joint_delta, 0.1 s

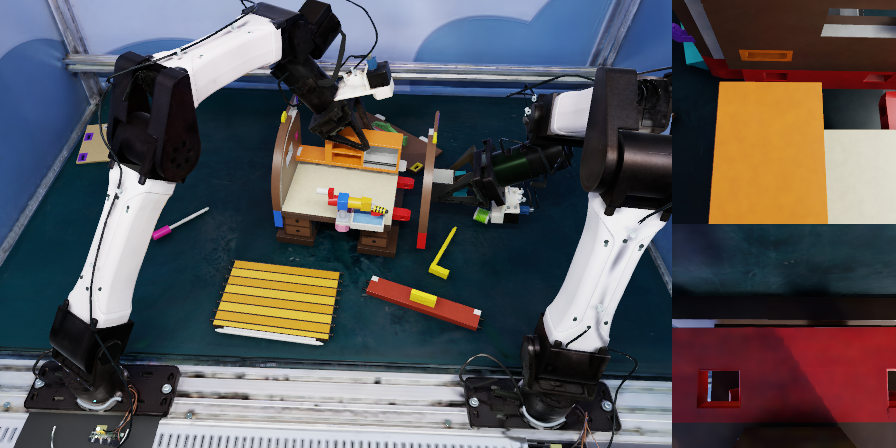R joints -6 104 66 -45 -57 95, 340 -201 95, 13 82 -55, -99 15 -1, 40. L joints -30 133 129 -64 39 60, 394 -53 155, -10 -68 -72, -99 14 0, 38. Camera -296 -34 686, 67 3 -74, 4 -100 0

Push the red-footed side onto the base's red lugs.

R507492495504468510460 L500500500500500500462
